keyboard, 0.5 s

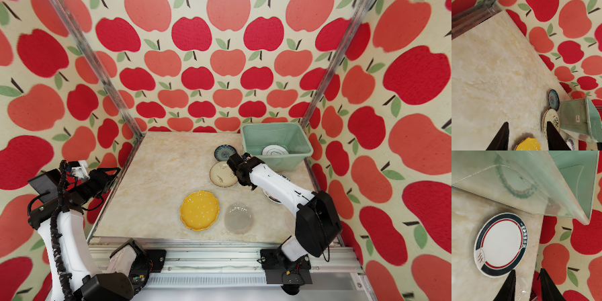R 188 623 371, 64 61 47, 61 -77 17, 27. L -439 527 315, 14 49 86, 60 -73 32, 40. Camera 793, 0 77 63, 100 0 0

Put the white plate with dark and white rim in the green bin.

R> a2 f63 s13 k1 e2 l2 x1
